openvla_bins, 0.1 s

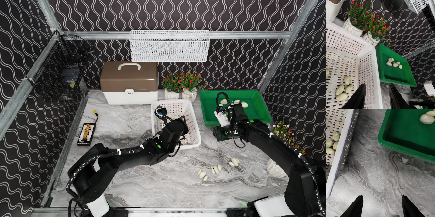R 273 114 883, -13 18 97, 95 -27 17, 58. L 79 52 852, 33 -51 79, 73 -39 -56, 37. Camera 884, 0 -63 -78

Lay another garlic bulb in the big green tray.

120 145 119 124 123 120 150 128 128 128 128 128 128 97
